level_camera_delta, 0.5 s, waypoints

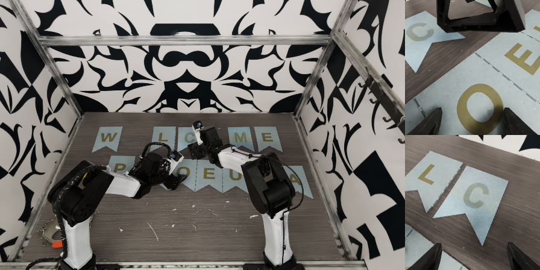R -8 814 603, -34 67 66, 89 1 46, 77. L -94 866 502, 59 59 55, 68 0 -73, 76. Camera 882, 1 78 63, 100 -1 0

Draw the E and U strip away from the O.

R545507398502494500501 L499502495498500502501
